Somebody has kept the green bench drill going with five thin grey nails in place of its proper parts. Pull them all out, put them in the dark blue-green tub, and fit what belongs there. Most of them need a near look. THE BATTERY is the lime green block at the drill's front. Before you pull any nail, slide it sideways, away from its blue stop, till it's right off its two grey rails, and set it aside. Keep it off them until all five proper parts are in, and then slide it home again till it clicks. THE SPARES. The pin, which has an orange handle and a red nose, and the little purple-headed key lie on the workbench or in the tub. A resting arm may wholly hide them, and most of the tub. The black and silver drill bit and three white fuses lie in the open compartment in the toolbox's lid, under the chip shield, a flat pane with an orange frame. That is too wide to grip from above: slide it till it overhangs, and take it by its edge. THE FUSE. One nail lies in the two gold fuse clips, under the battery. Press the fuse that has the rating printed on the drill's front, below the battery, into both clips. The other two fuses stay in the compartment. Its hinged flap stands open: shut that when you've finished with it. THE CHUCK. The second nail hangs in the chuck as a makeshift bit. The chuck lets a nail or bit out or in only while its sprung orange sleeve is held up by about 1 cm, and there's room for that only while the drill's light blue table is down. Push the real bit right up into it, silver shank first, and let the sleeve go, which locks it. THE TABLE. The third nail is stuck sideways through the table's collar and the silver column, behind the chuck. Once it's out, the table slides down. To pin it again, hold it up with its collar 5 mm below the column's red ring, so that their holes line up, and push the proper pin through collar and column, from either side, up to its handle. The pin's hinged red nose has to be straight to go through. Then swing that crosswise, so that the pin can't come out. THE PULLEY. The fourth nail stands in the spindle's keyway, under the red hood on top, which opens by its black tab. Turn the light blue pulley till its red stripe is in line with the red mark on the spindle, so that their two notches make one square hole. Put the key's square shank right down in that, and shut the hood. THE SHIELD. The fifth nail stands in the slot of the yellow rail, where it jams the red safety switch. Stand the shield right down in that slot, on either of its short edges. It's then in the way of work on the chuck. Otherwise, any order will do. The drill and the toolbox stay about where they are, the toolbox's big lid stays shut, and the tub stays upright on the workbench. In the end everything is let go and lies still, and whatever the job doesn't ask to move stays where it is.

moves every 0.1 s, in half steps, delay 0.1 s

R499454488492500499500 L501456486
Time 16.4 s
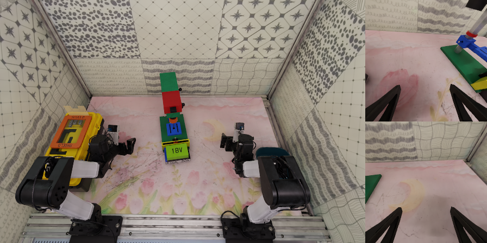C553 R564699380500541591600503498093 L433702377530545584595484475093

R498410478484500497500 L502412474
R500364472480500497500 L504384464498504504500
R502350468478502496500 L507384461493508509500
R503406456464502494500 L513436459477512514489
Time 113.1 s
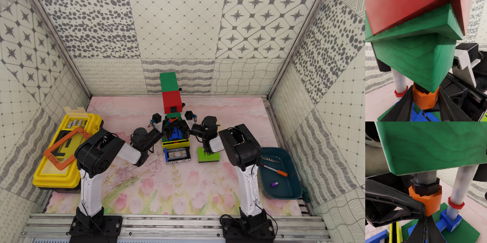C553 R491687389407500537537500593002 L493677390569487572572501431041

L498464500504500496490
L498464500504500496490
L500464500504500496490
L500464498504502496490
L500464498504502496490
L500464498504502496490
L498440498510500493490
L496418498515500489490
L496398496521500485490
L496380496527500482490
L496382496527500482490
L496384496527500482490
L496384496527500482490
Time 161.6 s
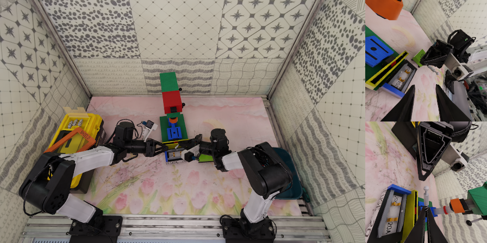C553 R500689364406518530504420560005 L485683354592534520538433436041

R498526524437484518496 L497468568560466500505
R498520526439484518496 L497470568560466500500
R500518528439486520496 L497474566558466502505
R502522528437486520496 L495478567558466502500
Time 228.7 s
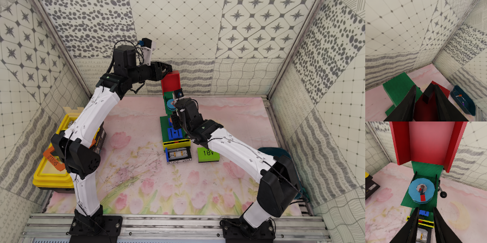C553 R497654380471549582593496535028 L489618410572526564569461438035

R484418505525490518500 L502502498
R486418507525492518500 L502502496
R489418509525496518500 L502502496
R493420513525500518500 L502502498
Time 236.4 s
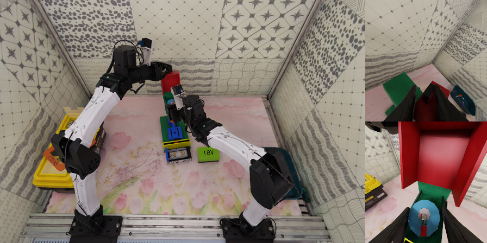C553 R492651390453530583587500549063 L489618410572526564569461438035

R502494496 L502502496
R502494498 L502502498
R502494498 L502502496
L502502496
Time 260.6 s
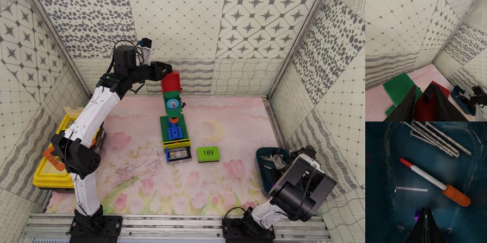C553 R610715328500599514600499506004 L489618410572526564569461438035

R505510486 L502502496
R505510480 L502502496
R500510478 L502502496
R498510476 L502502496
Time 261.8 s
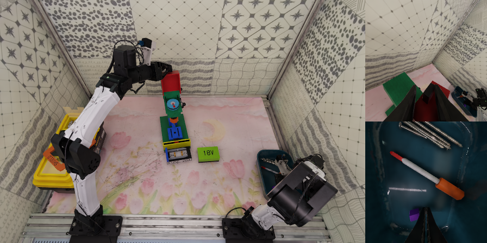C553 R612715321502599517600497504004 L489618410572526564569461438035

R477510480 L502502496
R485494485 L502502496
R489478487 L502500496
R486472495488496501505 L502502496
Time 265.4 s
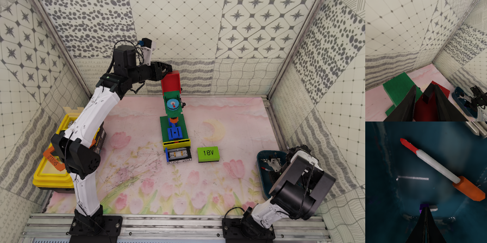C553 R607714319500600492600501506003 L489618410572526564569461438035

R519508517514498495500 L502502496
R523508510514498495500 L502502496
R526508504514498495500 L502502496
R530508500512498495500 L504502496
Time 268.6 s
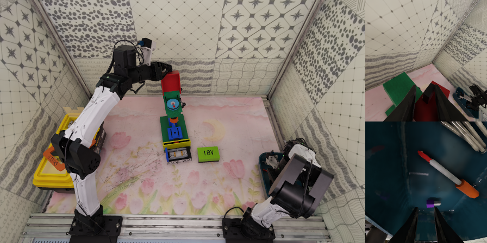C553 R605709320503599483600499509031 L489618410572526564569461438035

R506496506 L502502496
L502502496
L502502496
L502502496
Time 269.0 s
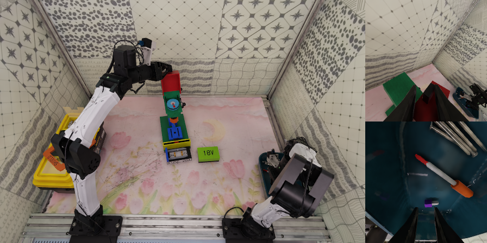C553 R606708321503599484600498509031 L489618410572526564569461438035

L502502496
L502502496
R506504494502498500507 L502502496
R513508485506494502507 L502502496
R517514479508490501510 L502502496
R516516475510486501506 L502502496
R514516477512482499509 L502502496
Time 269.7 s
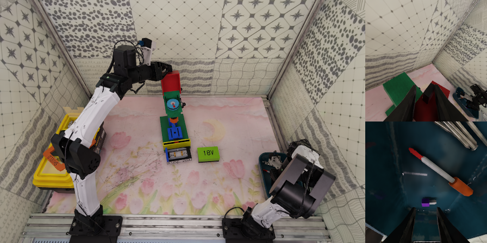C553 R608710317502599484600499510043 L489618410572526564569461438035

R515512483514480499506 L502502496
R511508491514484499500 L502502496
R506504500512488499500 L502500496
R498502504510490499500 L502502496
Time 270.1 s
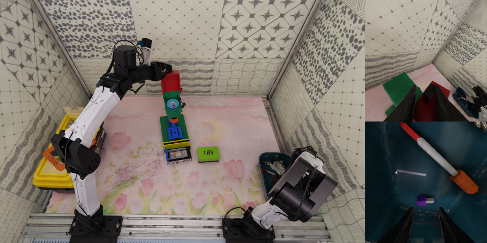C553 R611711314503599487599499516049 L489618410572526564569461438035

R496500506508494499500 L502502496
R494502504506496500500 L502502496
R494510502506498500500 L504502496
R494516502506498500500 L502502496
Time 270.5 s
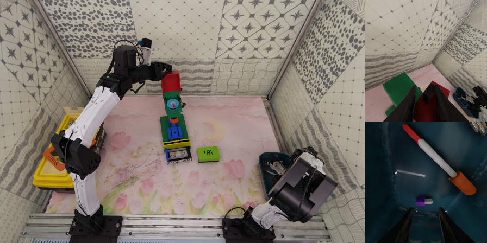C553 R611712315504599489598498518049 L489618410572526564569461438035

R498518502 L502502496
R500518506 L502500496
R502520506 L502502496
R500522502 L502502496
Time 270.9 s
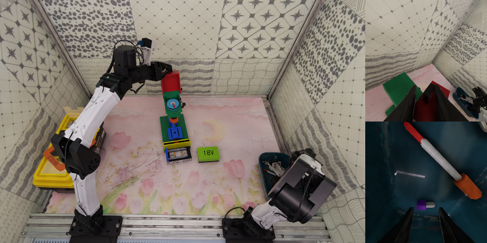C553 R610714315505599491598497518049 L489618410572526564569461438035

R498522500 L502502496
R498518500 L502500496
R498514500 L504502496
R498510500 L502502496
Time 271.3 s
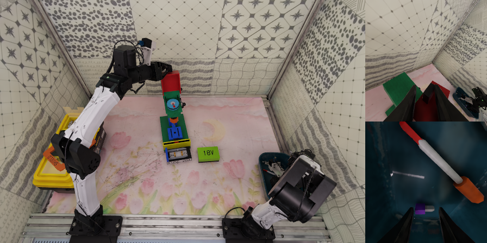C553 R611715315505599491598496518049 L489618410572526564569461438035

R496510498 L502500496
R496510498 L502502496
R496510498 L502502496
R496508496 L502502496
R496504498 L502500496
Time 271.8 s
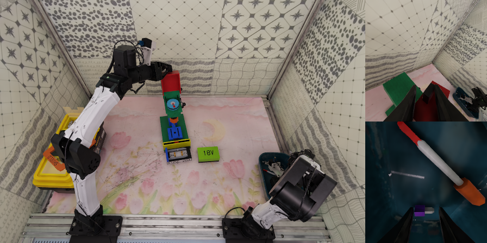C553 R610716315504600491598497518049 L489618410572526564569461438035

L502502496
L502502496
L502502496
L502502496
L502502496
L502502496
L502502496
L502500496
L502502496
R500500500500500500495 L502502496
R500500500500500500495 L502502496
R500500500500500500492 L502502496
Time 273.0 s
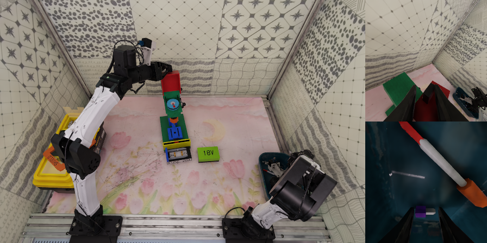C553 R610716315504600491598498518045 L489618410572526564569461438035

R500500500500500500492 L502502496
R500500500500500500492 L504502496
R500500500500500500492 L502502496
R500500500500500500492 L502500496
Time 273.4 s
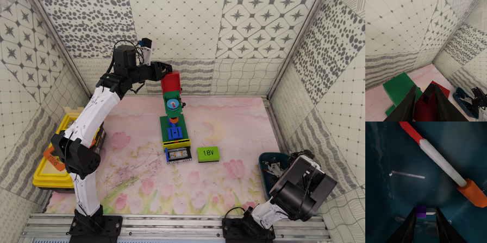C553 R610716315504600491598498518035 L489618410572526564569461438035

R500500500500500500492 L502500496
R500500500500500500495 L502502496
R500500500500500500495 L504502496
R500500500500500500506 L502500496
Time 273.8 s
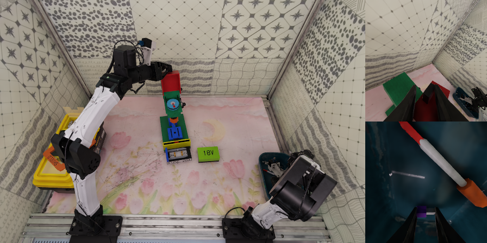C553 R610716315504600491598498518034 L489618410572526564569461438035

L502502496
L502502496
L504502496
L502502496
R500480500 L502502496
R500462498 L502500496
R500434498 L502500496
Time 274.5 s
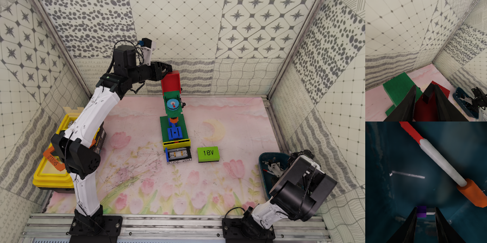C553 R609716314503599490598499518034 L489618410572526564569461438035

R506410504 L502500496
R504390506 L502502496
R496384500 L502502496
R470400502498508502500 L502502496
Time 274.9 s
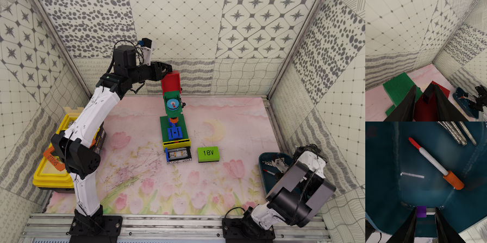C553 R612702316505600492598496518034 L489618410572526564569461438035

R450416505496516504500 L504500496
R425446513496528506500 L502502496
R413466520496538504500 L502502496
R425476519498540502500 L502502496
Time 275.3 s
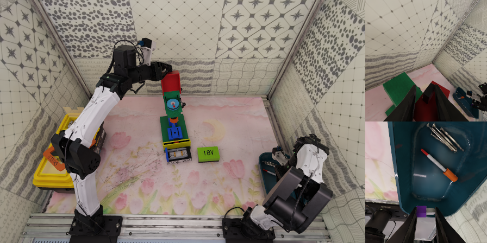C553 R603694319502599490599499512034 L489618410572526564569461438035

R427482521500544500500 L504502496
R425484523502550498500 L502500496
R431486523504546498500 L502502496
R428492529504548498500 L502500496
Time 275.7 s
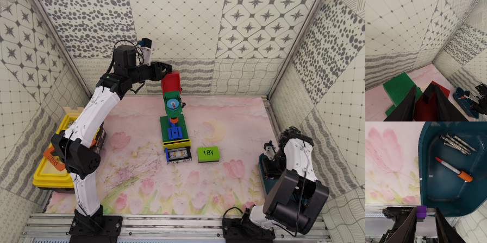C553 R591693324501599489600499496034 L489618410572526564569461438035

R428498531502554500500 L502502496
R440500528502546500500 L502502496
R446512538502548500500 L502502496
R451524551502552498500 L502502496
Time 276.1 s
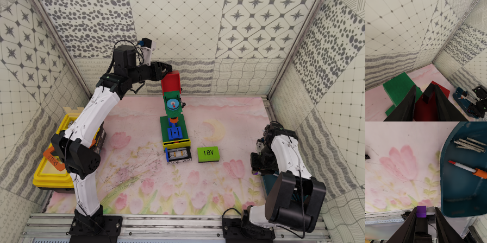C553 R580694329498599489597499477034 L489618410572526564569461438035

R463522551502546498500 L502502496
R466528560504546498500 L502502496
R475532572508548497500 L502502496
R479528572510542495500 L502502496
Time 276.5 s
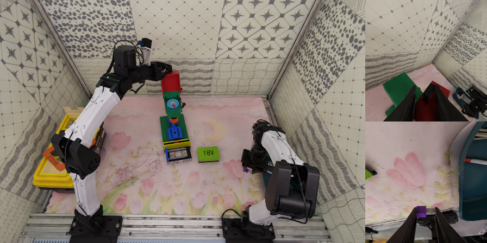C553 R574700334496599486590498457034 L489618410572526564569461438035

R479536574512536495500 L502500496
R483536569514534495500 L502500496
R490526559512526497500 L502502496
R495528544512518497500 L504502496
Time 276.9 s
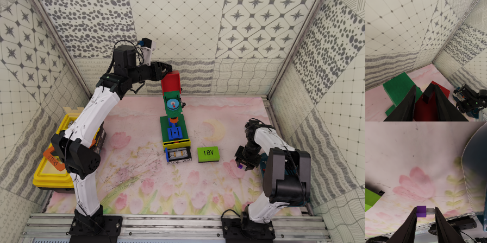C553 R570708341494599486582497444034 L489618410572526564569461438035

R498526534512512497500 L502500496
R500528526510506497500 L502502496
R499532516506504498500 L502500496
R499528512 L502500496
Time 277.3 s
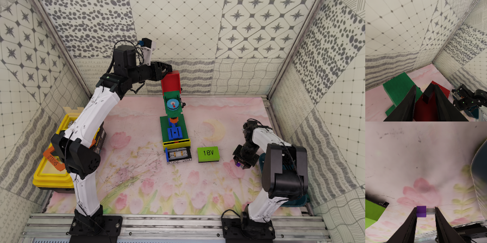C553 R570712344494599490580499440034 L489618410572526564569461438035

R499524512 L502502496
R499520512 L502502496
R501520510 L502502496
R501518508 L502502496
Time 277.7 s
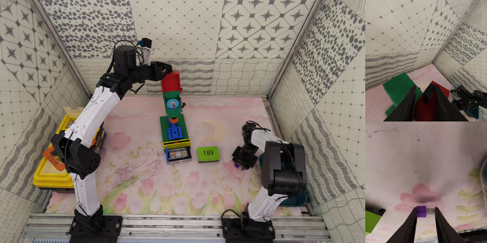C553 R570715345494599490579499439034 L489618410572526564569461438035

R501516508 L504502496
R501510508 L502502496
R501506508 L502500496
R500504506 L502502496
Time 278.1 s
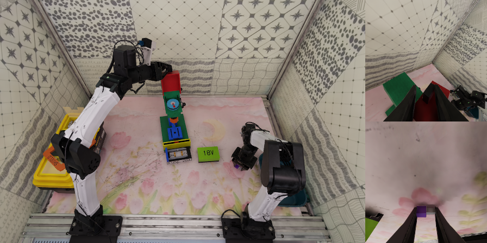C553 R570717345494599491579499439034 L489618410572526564569461438035

R500504506 L502500496
R500504506 L502502496
R500504504 L502502496
L502502496
L502502496
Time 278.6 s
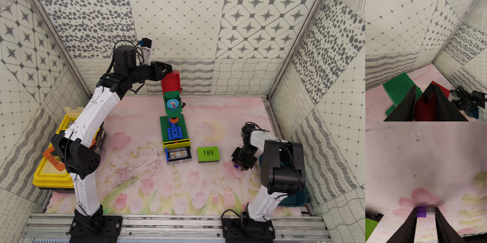C553 R570717345494599491579499439034 L489618410572526564569461438035

L502502496
L502502496
L502500496
L502502496
L502502496
L502502496
L502502496
R500502502500500500514 L502502496
R502502502500500500513 L502502496
R504500500500500500508 L504502496
R504496498 L504502496
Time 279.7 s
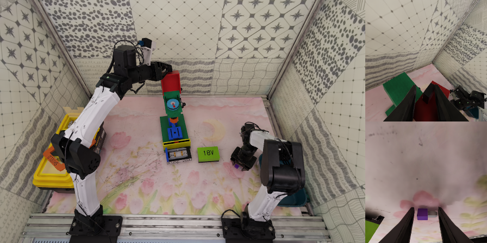C553 R570718346495600492579499439046 L489618410572526564569461438035

R504494496 L502500496
R504494496 L502502496
R502472496 L502500496
R500450496498496498500 L502500496
R500448498498482498500 L502502496
R498450504500468498500 L502502496
R500458504502454498500 L502502496
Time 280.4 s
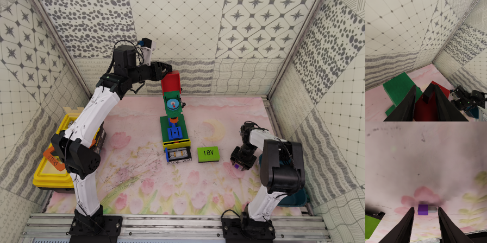C553 R569715346494599490582499443046 L489618410572526564569461438035

R502466500500448498500 L502500496
R504470502500444498500 L502502496
R504470504500442498500 L502502496
R504474504498440496495 L502500496
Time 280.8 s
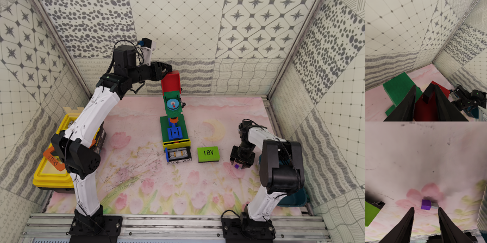C553 R568714346497599489594499465046 L489618410572526564569461438035

R502476502498440496495 L502500496
R502478502496438496495 L504502496
R504482500496440496500 L502502496
R506482502496440496500 L502502496
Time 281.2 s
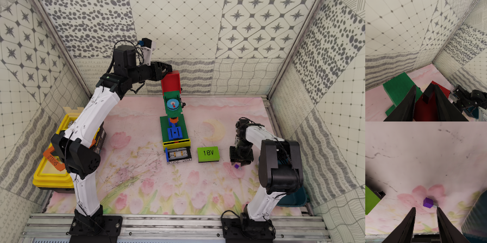C553 R567712347501599489600498493040 L489618410572526564569461438035

R506482502496440496500 L502500496
R504480504496440496500 L502502496
R502480504494440496500 L504502496
R502482502494440496500 L502502496
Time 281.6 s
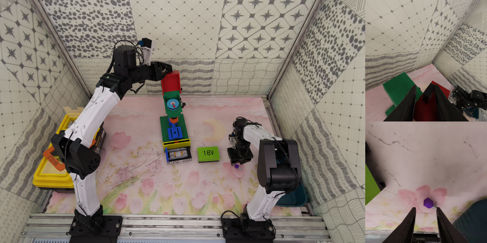C553 R567712347505599489598498521040 L489618410572526564569461438035

R504482502494440498500 L502502496
R504482500494440498495 L502502496
R504480502496438498495 L502502496
R502480504496438496500 L502502496
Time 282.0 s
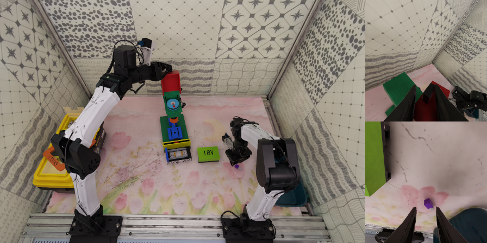C553 R567712347508599489588498547036 L489618410572526564569461438035

R502480504496438496500 L502502496
R502480506496440496500 L502502496
R504478506496440498500 L504502496
R504480506498456498500 L504502496
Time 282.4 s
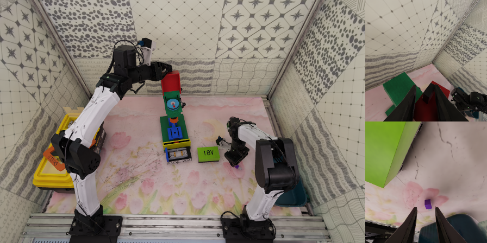C553 R566712347512599490571498570036 L489618410572526564569461438035

R506480506500472498500 L502500496
R506480506500484498500 L504502496
R504480506502492500500 L504502496
R504480506 L502502496
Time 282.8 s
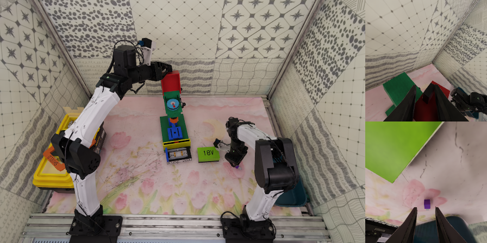C553 R567711347514599490563499577036 L489618410572526564569461438035

R504480506 L502502496
R504480506 L502500496
R504484502 L504502496
R502488498 L502500496
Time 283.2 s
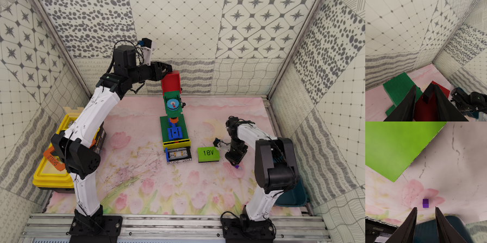C553 R567710348514599491562499579036 L489618410572526564569461438035

R502492496 L502502496
R500496498 L504500496
L502502496
L502500496
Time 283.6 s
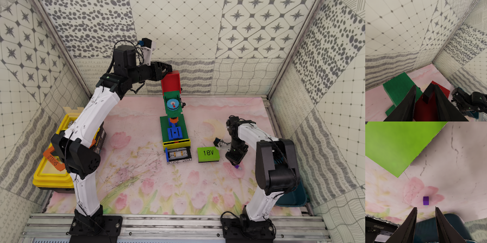C553 R567709348514599491562499579036 L489618410572526564569461438035

L502502496
L504502496
R506514498500500500500 L502500496
R512524495 L502502496
R512526495500498500500 L504502496
R511532491 L502502496
R509534491 L502502496
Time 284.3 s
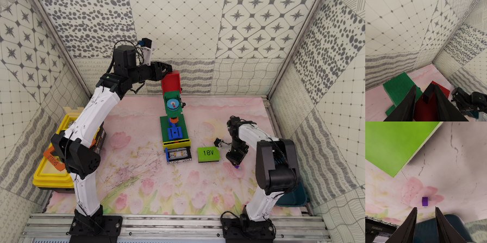C553 R568710348514599492561498579036 L489618410572526564569461438035

R507536489 L502502496
R507532491 L502500496
R505532492 L502502496
R505534492 L502502496
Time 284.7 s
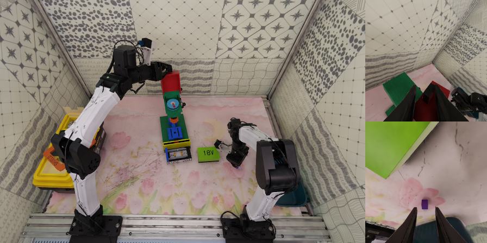C553 R568712348514599493561497579036 L489618410572526564569461438035

R507538489 L502502496
R507538487 L504502496
R507534489 L504500496
R505530488494498498500 L502500496
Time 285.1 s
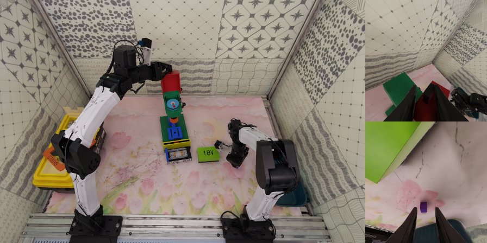C553 R568714348514599494561496579036 L489618410572526564569461438035

R503526488494498498500 L502500496
R503526486494500498500 L502500496
R503524486492500499500 L502500496
R503524486492500499500 L504502496
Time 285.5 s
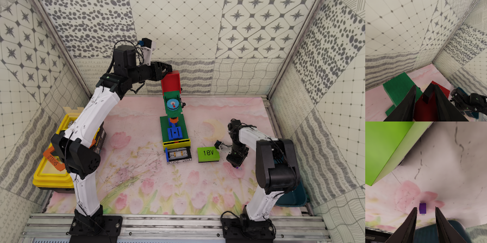C553 R569715348514599494561496579036 L489618410572526564569461438035

R503520488494500500500 L504502496
R501512492 L504502496
R502504498500500500465 L502502496
R502504498500500500465 L502500496
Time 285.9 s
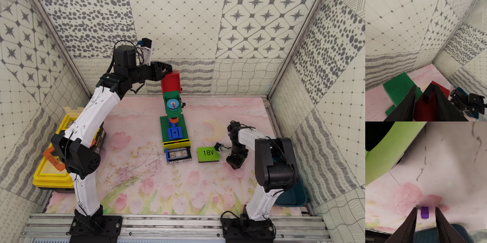C553 R569717347514599492560498580014 L489618410572526564569461438035

R502502496498500500486 L502502496
R502502496498500498488 L502502496
R502502496498500498488 L502502496
R502502496498500498488 L502502496
R502502496 L502500496
R502502496 L504500496
R502502496 L502502496
R502502496 L504502496
R502502496 L502502496
R502502496 L502502496
R502502496 L504502496
R502502496 L502500496
R502502496 L502500496
R502502496 L502502496
R502502496 L504500496
R502502496 L502500496
R502502496 L502500496
R502484496 L502502496
R500466496 L504502496
R494440498502502502490 L504500496
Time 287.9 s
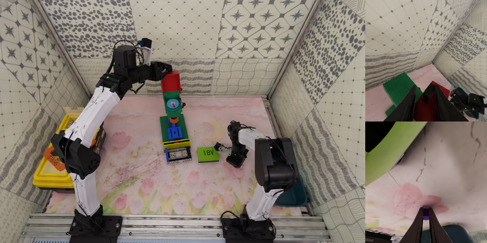C553 R569717346514599492560498580013 L489618410572526564569461438035

R488416503504502504490 L502500496
R469398518517506511490 L502502496
R452386537531508518490 L504500496
R435386543540512525490 L502502496
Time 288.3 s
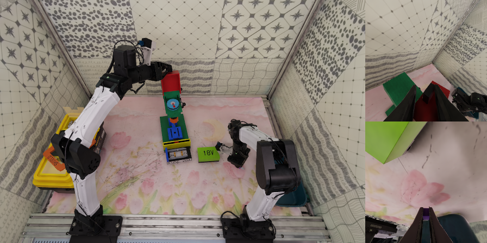C553 R569709345516598491561497579013 L489618410572526564569461438035

R425392543544516531490 L502500496
R415396546547518535490 L502500496
R409394550551520539490 L502500496
R408392556553520540490 L502500496
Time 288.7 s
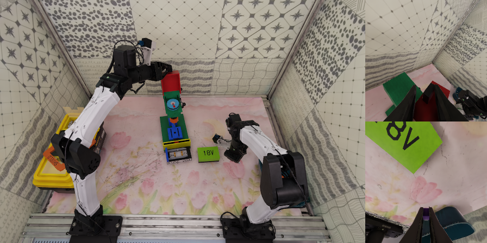C553 R560698347508599506567490574013 L489618410572526564569461438035

R406388561557520542490 L504500496
R404384565559520542490 L502500496
R404378567561520542490 L502500496
R404374567561520544490 L502500496
